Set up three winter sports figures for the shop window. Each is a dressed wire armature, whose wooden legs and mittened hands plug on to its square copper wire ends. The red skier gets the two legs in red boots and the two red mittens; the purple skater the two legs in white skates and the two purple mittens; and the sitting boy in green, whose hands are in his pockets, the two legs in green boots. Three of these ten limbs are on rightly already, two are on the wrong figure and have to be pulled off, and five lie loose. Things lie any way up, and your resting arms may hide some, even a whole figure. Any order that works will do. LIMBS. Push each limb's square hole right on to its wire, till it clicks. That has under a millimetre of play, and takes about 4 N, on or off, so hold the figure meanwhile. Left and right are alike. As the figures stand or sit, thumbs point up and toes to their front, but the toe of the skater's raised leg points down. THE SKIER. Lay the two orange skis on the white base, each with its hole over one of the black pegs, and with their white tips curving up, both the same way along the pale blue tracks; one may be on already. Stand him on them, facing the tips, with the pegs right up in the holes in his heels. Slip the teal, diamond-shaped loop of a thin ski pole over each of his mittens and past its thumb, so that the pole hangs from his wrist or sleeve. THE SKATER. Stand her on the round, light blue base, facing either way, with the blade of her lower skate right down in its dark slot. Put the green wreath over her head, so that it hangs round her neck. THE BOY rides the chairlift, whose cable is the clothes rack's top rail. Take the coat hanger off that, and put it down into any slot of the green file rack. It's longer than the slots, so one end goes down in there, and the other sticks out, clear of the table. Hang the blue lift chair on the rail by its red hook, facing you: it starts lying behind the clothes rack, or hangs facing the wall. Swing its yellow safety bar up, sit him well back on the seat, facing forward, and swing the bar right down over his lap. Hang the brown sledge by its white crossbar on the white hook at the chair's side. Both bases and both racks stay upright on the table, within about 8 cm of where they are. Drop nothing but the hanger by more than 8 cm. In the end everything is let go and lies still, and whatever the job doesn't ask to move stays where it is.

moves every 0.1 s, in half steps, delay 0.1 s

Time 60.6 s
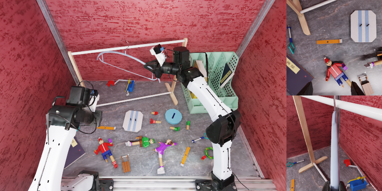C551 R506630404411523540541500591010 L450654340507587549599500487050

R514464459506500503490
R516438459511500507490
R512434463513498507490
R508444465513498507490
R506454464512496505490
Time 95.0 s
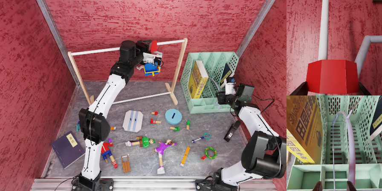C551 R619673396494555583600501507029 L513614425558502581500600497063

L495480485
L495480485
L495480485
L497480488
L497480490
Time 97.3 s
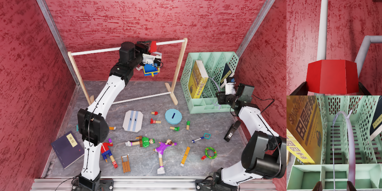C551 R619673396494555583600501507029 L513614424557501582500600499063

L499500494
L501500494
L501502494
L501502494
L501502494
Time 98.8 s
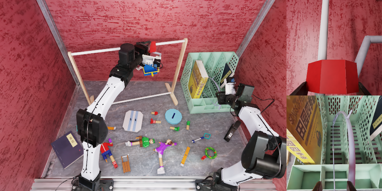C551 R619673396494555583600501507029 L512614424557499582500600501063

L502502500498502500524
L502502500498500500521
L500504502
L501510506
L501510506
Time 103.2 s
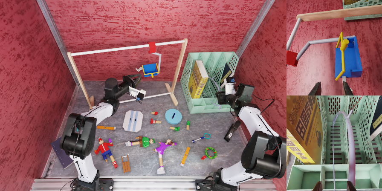C551 R619673396494555583600501507030 L501650404575492565498599514029

L524494504530512503500
L527496513528512503500
L526500517524510502500
L519486510522508502500
L521472506518504500500
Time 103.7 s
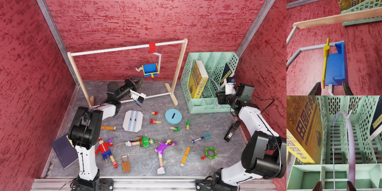C551 R619673396494555583600501507030 L504657407579488560498597523029

L521464506516504500500
L521466508514502501500
L521476512512502501500
L517484514508500503500
L518488516506500503500
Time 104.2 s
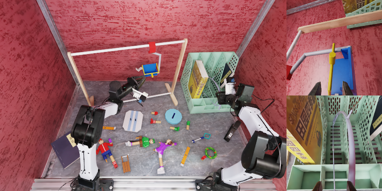C551 R619673396494555583600501507030 L507654408581484557500596528029

L516486516506498503500
L513488513
L507492511
L501496510
L501496510
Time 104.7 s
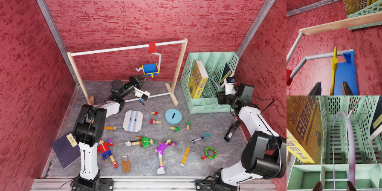C551 R619673396494555583600501507030 L510653409581483556500596529029

L501496510
L501496510
L501496508
L502496504
hold
hold
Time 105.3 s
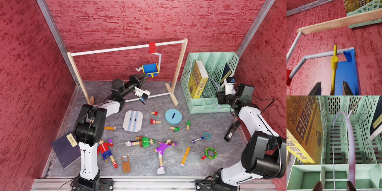C551 R619673396494555583600501507030 L510652410581483557498595530029

hold
hold
hold
L497492506
L497484512498500500500
L494478517
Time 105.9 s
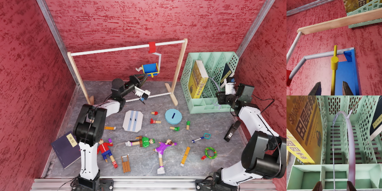C551 R619673396494555583600501507030 L510652410581483557498595530029

L492480519494502499500
L494488517494502501500
L492496515494502501500
L489498513494502501500
L487498513
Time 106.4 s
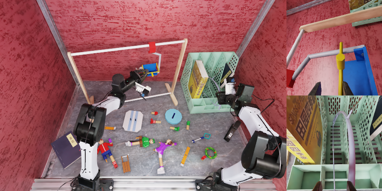C551 R619673396494555583600501507030 L511647413581484557498595530029

L487494511487504493500
L489490509479506486500
L489486505470508479500
L490482503462510474500
L488482503459510472500
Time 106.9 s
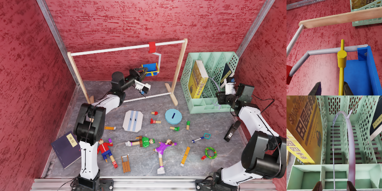C551 R619673396494555583600501507030 L510645415581484557504598522029

L488480501457510469500
L488476501457512469500
L488472501459512468500
L486468501459512468500
L486470503459510468500
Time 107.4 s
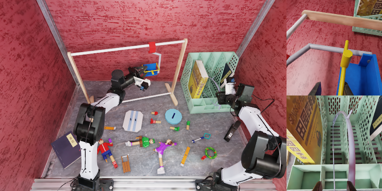C551 R619673396494555583600501507030 L510643416581485557520598497029

L486472503457510467500
L487472505457512467500
L485472505457512467495
L485474507457512469495
L485482509457512469500
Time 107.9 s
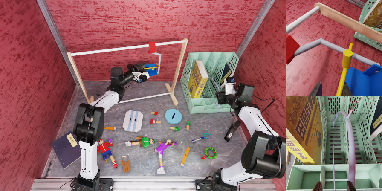C551 R619673396494555583600501507030 L509639418581483557537589474026

L487484511455512469500
L489488513455512469500
L489490513455512469500
L488490515455512469500
L486490515455512469500
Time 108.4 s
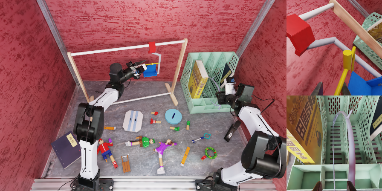C551 R619673396494555583600501507030 L508636420581483557549573452024

L486490517457510469500
L486492515459510472500
L486492515461510472500
L486492517460510474500
L484490520464510474500
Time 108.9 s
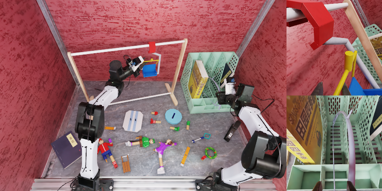C551 R619673396494555583600501507030 L508634423580483557557550435024

L484490522468510477500
L489494511478508484500
L494500499485506490500
L488504483492504495500
L478506476494504497500
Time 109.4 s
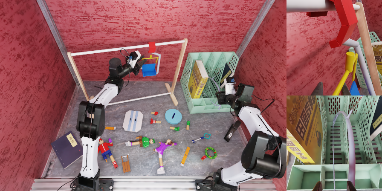C551 R619673396494555583600501507030 L507634426580483557559534427024

L479504474
L471484469
L469458465509502495500
L470452461513502495500
L472452463513502495500
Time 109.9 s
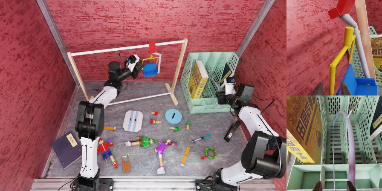C551 R619673396494555583600501507030 L504641426580487559559529425024

L473458465510502497500
L473462465508504497500
L475464467508504497500
L479464470508504497500
L485462472508502497500
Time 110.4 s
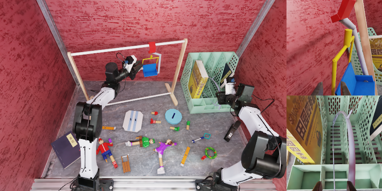C551 R619673396494555583600501507030 L501640424580486559560529425024

L489462473508502497500
L489462475508502497500
L491462475508504497500
L490464479508502499500
L491476487506502499500
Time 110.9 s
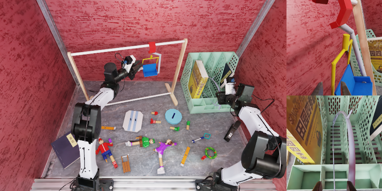C551 R619673396494555583600501507030 L500637421580484558559530426024

L496494496
L500510502
L502516504
L502514504
L502512504
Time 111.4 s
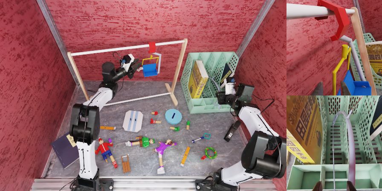C551 R619673396494555583600501507030 L500634419581482556559532426024

L502510504
L502510504
L502510504
L502510504
L502508504
L487494487484496494500
L473480467471492489500
L456462439460488482500
L444428418460482478500
L439422413462480476500
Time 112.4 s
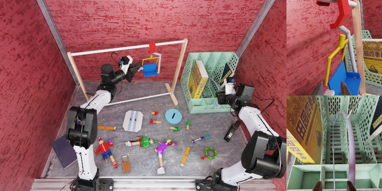C551 R619673396494555583600501507030 L497636414579489561562517423024

L440444421460478474500
L442486438454478475500
L443520450448476477500
L444538458446476476504
L444538458450474477500
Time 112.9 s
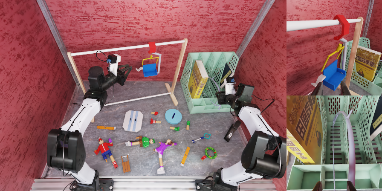C551 R619673396494555583600501507030 L486628399569495572571490431025

L444536460452474477500
L446538462454474477500
L445544466456472477500
L447552466456472477500
L449556469456470479505
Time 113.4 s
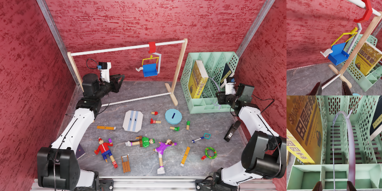C551 R619673396494555583600501507030 L476637391558510581577461450027

L449556471456470479505
L449558471458470480500
L447560472458468482500
L447564472458468482500
L449564473460468482500
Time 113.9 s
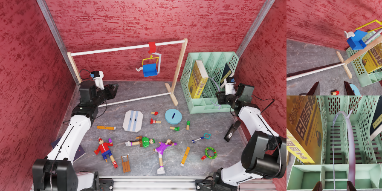C551 R619673396494555583600501507030 L467650386545528585578441478032

L451566469459466484500
L451566469459466484500
L453562469461466486500
L451564469461466486500
L451564467461466486506
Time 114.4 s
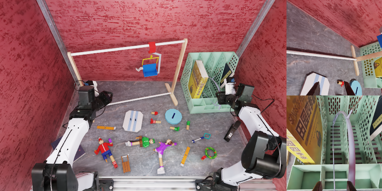C551 R619673396494555583600501507030 L459664381531547583573432511032

L451564465459464488506
L454564463459464488500
L456564463459464490500
L456566463457464490500
L456570463457462492500
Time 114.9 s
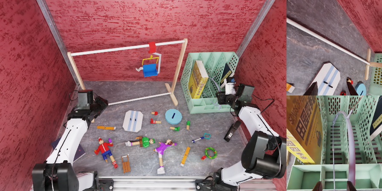C551 R619673396494555583600501507030 L451675375519564574562433542038

L456568463455462491500
L456558463456462494500
L458552463456464495505
L459542468458464496505
L461538468460464498500
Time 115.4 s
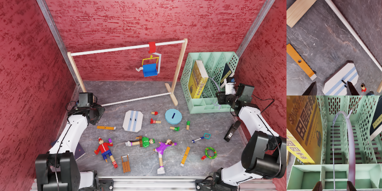C551 R619673396494555583600501507030 L444689368509583555546447571041

L461538468458464498500
L463538468456464499500
L463536468456464499500
L467536472454464499505
L471536473452466501505
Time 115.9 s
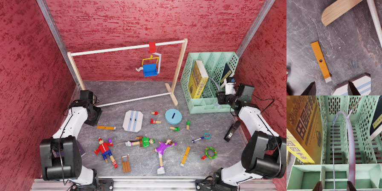C551 R619673396494555583600501507030 L438698364502594533528467590043

L475542485452468499500
L481548494450470499500
L488558499458478500500
L494564499468484499500
L497540492480490500500
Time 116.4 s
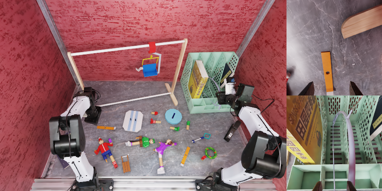C551 R619673396494555583600501507030 L435709366501600508511492599047

L497516492488494503500
L496498496496496504500
L496494496
L496494496
L497494494
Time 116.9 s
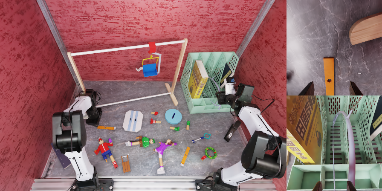C551 R619673396494555583600501507030 L435713365501600504508496600047

L497494494
L499496494
L499498494
L500498496
hold
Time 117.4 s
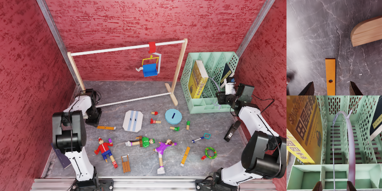C551 R619673396494555583600501507030 L435713365500600502507498600047

hold
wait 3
L502520500
L502534498
L500538498
L501546494496500500500
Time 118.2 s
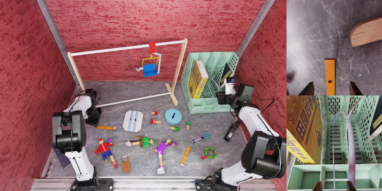C551 R619673396494555583600501507030 L434713365500600503507497600047

L500544496
L502542498
L502536496
L500532496
L500532496
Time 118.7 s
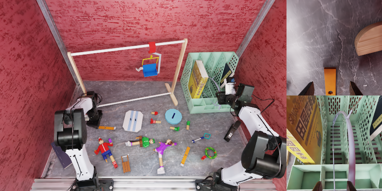C551 R619673396494555583600501507030 L435719365500600501507499600047

L501534494
L501534492
L501530492
L501522494
L501518494
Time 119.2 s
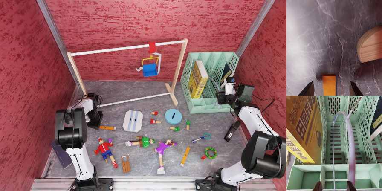C551 R619673396494555583600501507030 L435722365500600502507498600047

L501516492
L501516492
L501516490
L503514492
L503510494
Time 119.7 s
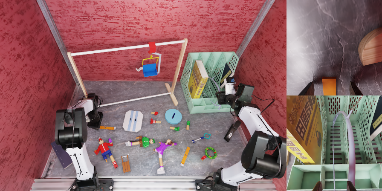C551 R619673396494555583600501507030 L435723364500600501507499600047

L500504500
hold
hold
hold
hold
L500500500500498500460
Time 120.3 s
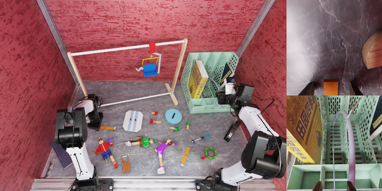C551 R619673396494555583600501507030 L435724364500600501507499600047

L500500500500498500460
L500500500500500500473
L500500500500500500485
L500500500500500500485
L500500500500500500485
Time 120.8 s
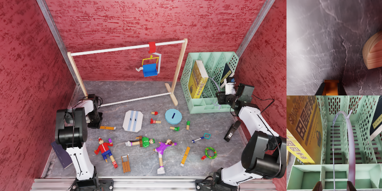C551 R619673396494555583600501507030 L435724364500600501507499600016

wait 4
L500474498
L500450498
L504418498502508500490
L508392505506516499490
L519396508510532499490
L530416503508544499490
L540444500504554498490
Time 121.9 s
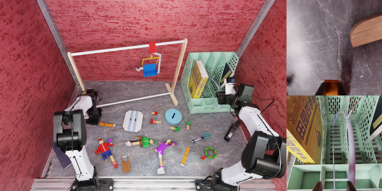C551 R619673396494555583600501507030 L436713365500600502513498599016

L544458503504556498490
L545460513506558499490
L546458519508558497490
L550458525508560497490
L552462525508560497490
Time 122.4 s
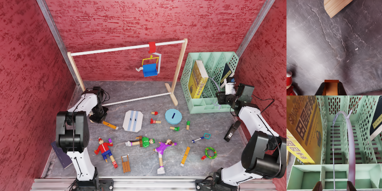C551 R619673396494555583600501507030 L444709366500600502544498590016

L556468526506560499490
L558476526502560498490
L559478528500558498490
L559478528500558500490
L561478528500558500490
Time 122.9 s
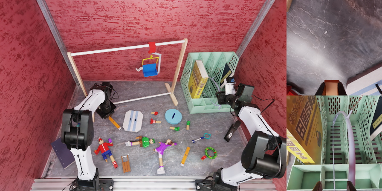C551 R619673396494555583600501507030 L454705372501600505572496569016

L563480529500558500490
L563482529500558500490
L563484529500558500490
L563488529500558500490
L565490529498558500490
